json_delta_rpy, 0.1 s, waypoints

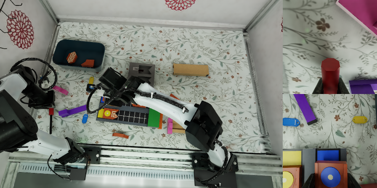R 256 182 96, 12 48 -87, 99 -7 10, 47. L 211 468 33, -14 -2 -99, 24 -97 -2, 20. Camera 25 37 800, 34 0 -94, 5 -100 2

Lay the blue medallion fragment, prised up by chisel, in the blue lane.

{"right": {"position": {"x": 1.5, "y": 1.7, "z": 1.9}, "rotation": {"roll": 0.9, "pitch": -0.6, "yaw": 0.0}, "grip": 0.32}, "left": {"position": {"x": 12.4, "y": 4.6, "z": -5.5}, "rotation": {"roll": 0.1, "pitch": -3.7, "yaw": 0.8}, "grip": 0.04}}
